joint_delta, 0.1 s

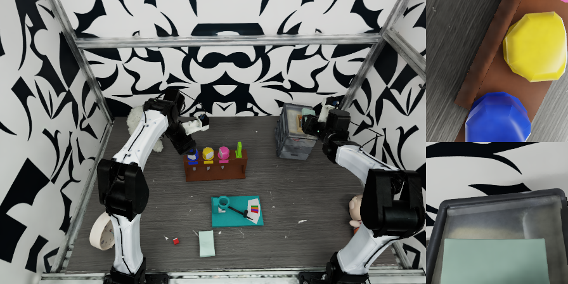R joints -3 102 68 10 -6 16, 533 -319 210, 92 5 -40, -7 -96 -28, 50. L joints -14 117 115 -71 15 46, 423 150 186, 16 -31 -94, -89 -47 0, 59. Camera -124 68 889, 63 -1 -78, -1 -100 0

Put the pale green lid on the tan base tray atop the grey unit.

R501504484523499503498 L500500500500500500501
